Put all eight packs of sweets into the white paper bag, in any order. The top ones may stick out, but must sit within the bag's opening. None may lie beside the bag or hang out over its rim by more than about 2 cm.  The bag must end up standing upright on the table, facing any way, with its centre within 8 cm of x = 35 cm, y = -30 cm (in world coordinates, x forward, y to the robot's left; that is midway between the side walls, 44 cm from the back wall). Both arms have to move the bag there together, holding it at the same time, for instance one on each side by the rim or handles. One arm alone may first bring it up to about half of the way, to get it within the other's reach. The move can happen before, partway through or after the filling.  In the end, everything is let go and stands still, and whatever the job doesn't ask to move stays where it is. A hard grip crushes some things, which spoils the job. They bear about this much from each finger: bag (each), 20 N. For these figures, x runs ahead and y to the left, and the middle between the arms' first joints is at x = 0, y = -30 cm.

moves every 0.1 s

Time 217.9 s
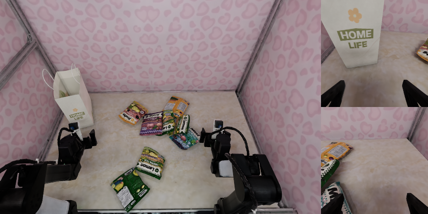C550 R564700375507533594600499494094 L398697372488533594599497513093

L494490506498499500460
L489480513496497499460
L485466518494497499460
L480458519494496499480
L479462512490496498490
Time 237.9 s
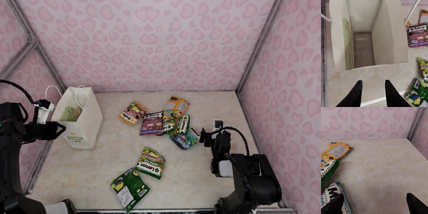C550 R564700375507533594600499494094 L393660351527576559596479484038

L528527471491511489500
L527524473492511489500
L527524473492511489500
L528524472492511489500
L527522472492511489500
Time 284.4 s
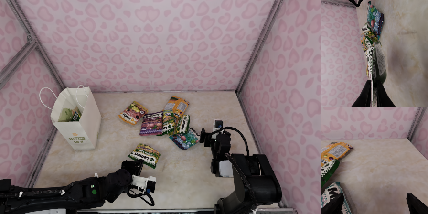C550 R564700375507533594600499493094 L476685327548544576484589458011

L500493503500496498500
L502489503500496496500
L503487504501496495500
L504487503501497496500
L503490502501498497500
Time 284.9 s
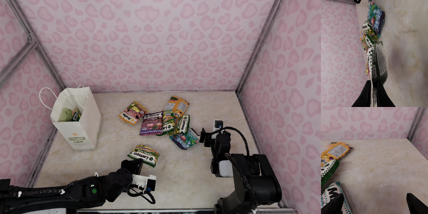C550 R564700375507533594600499493094 L476683328546544577486589457011

L502495501
hold
hold
hold
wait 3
L490482507499495495500
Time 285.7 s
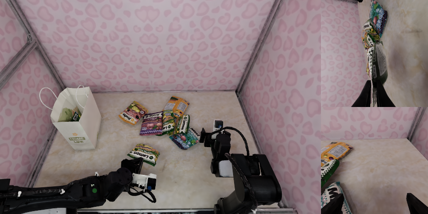C550 R564700375507533594600499493094 L476683329545544578487589457011

L479464514497490490500
L469447519495486485500
L462439520494484482500
L459445516493485483500
L459455511491486486500
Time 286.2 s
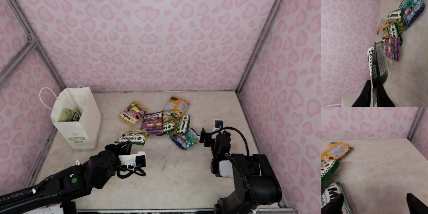C550 R564700375507533594600499493094 L464658337537536585517588456011

L459461508489487487500
L459460507489487487500
L458459504490487485500
L457459501490487484500
L457460498491487484500
